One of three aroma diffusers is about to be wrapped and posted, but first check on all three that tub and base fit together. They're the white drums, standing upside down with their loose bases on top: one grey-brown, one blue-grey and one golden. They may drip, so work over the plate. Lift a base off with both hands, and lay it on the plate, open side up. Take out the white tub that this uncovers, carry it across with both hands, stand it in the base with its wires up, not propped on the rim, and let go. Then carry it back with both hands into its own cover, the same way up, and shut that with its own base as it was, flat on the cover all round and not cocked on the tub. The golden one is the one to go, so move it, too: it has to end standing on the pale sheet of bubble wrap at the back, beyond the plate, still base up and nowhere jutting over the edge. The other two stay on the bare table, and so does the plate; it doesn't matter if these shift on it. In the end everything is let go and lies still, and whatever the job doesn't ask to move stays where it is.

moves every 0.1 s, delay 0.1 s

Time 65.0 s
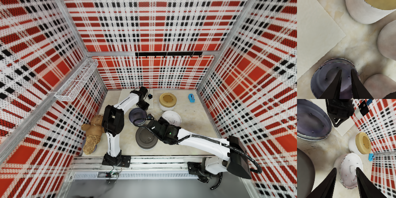C550 R519655327500558582558434547049 L493676365527595515572491431024

R435481491520475468520 L463499518518524485505
R436481489520477470511 L463497519520523485500
R444484489519482475506 L467495516521520487500
R452486489517485480500 L472493515521517489500
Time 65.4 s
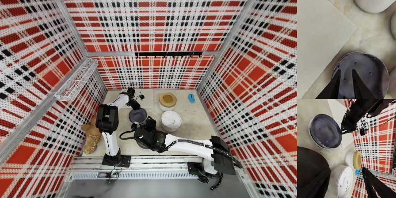C550 R498652322489545589522414546073 L476682371538591519560492420029

R467489493513491486500 L484491509517514491500
R477491496510495491500 L492488505513510493500
R487492499507498495500 L502485502510508494500
R494494500505500497500 L506486498507506494500
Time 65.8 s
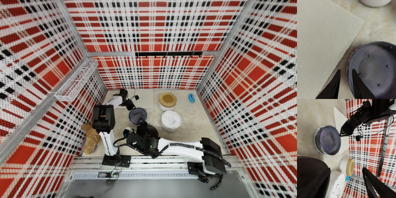C550 R487650319483537591505408538073 L466684375543586526553500415029

R497497500503500498500 L509486496505505494500
R498498500503501499500 L509487495504504494500
R498499500 L508486495503503495500
R498499500 L508486495503503495500
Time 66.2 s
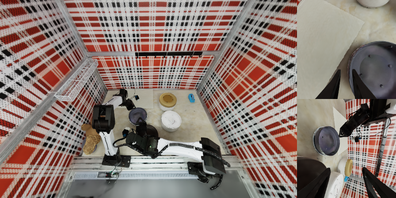C550 R486649320483536592503407537073 L466684375544585527550501414029

R498500499 L507488496503503495500
R498500499 L505492497502502497500
L503498498
hold
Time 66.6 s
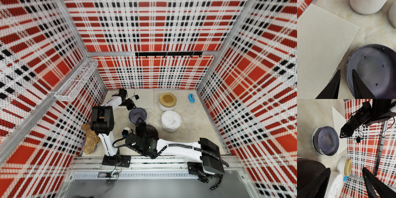C550 R485649319484534593503406535073 L468680374548583529548502413029

hold
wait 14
L499506501
L499510502
L499519502
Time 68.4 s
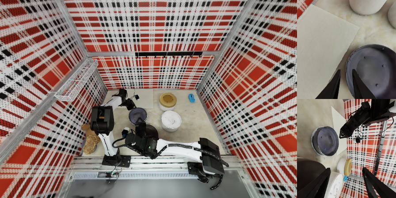C550 R485648319484534593503406535073 L468680374549582529548502412029

L499527502
L499530501
L499530501
L500519502
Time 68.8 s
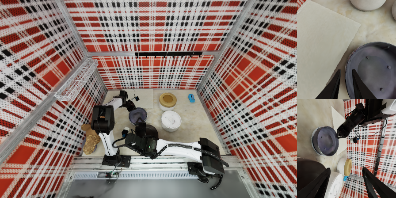C550 R485648319484534593503406535073 L468686374549583529548502412029

L500511503
L500507503
L499507502
L499508500
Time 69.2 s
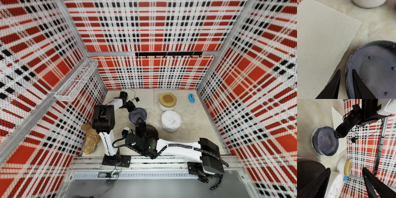C550 R485648319484534593503406535073 L468688374549582530548503412029

L499508500
L499508499
L500506499
L500502500
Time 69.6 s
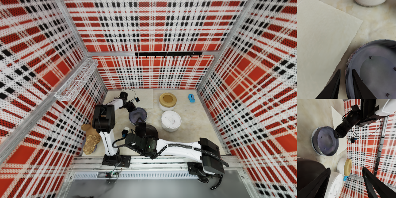C550 R485648319484534593503406535073 L468689374549583529548502412029

hold
hold
L500500500500500499470
L500500500500500499470
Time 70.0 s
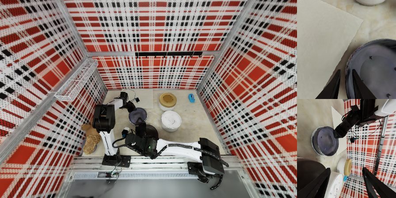C550 R485648319484534593503406535073 L468690374548583529548502413021

L500500500500500499488
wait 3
L500493500
L500487500
L500478498499499500496
L499470497498498500496
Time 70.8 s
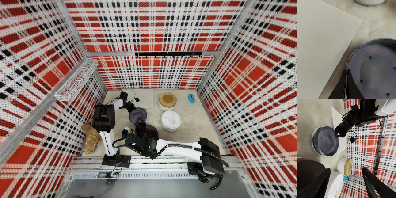C550 R485648319484534593503406535073 L468690374549583528548501413004

R499501500 L497460492494492502496
L495451489491486503496
L493443479485478505496
R500501499499499500500 L491438472479472507496
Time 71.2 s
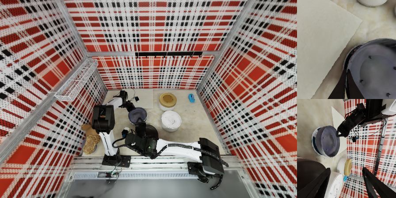C550 R485649319484534593503406535073 L467684372545586524555495417004

R500500499499499500511 L493442467478471508496
R500501499499499500511 L495448464479473508496
R500500499500499500510 L496461467484479506496
L497468474489485504496
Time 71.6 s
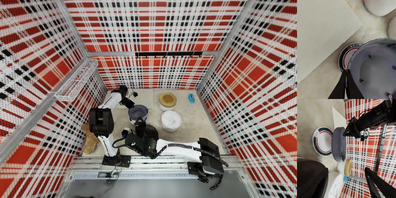C550 R485649319484534593503406535084 L466671366534592518574485434004

L497475483494491503496
L498477490498495502496
L500478494501497501496
L501480496
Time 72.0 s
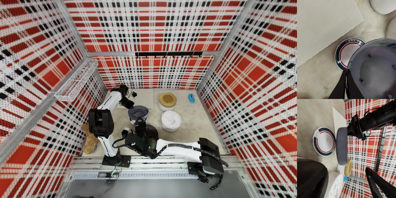C550 R485649319484535592503407535088 L465669362530595511580482442004

L501480497503499500496
L501480497503499500496
L501481498503499500496
L501485499
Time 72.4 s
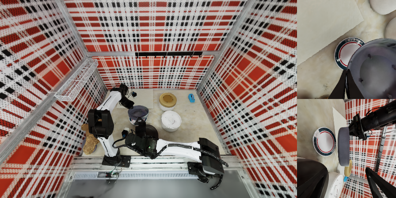C550 R485649319484534592503406535088 L465666361530595512580482443004

R501498500 L501493499
R500498500
R501498500 L500504500
R500497500 L500503501
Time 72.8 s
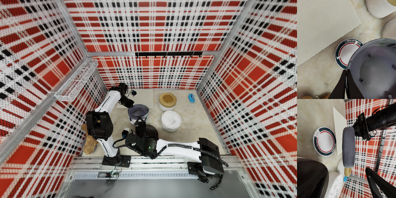C550 R485650319484534592502406535088 L465663361530594514581483443004

R500497500 L500503501
R500497500 L500503501
R500497500 L500503501
R500497500 L500503501
R500498500 L500503501
R500498500 L500503501
R500498500 L500503501
R500498500 L500503501
L500503501
L500503500
L500502500
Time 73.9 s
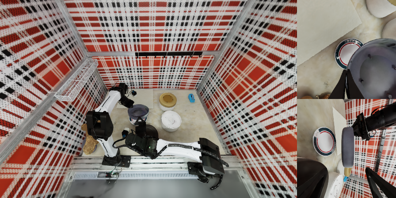C550 R485649319483534592503406535088 L465663361530594514581483444004

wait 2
R499498503
R498497505
R496498511
R494498517500500501500
R492502522
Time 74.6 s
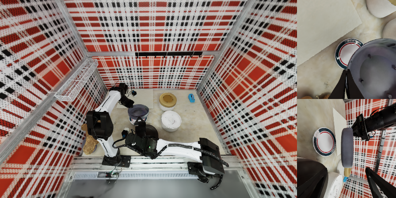C550 R485648320483534592502406535088 L465663361530594514581483444004

R492507527
R492515527
R490522525
R491526520
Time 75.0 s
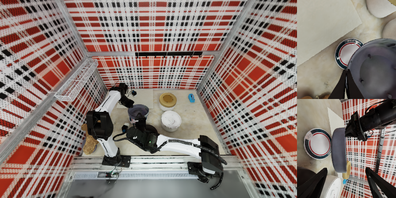C550 R484646326483533593506406535088 L465663361530594514581483444004

R492525516
R493519511
R494517508
R495517506
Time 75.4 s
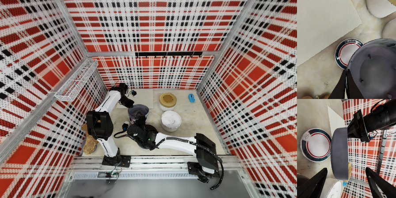C550 R483649330482533593505406535088 L465663361530594514581483444004

R496518505
R496519505
R497519505
R497516504
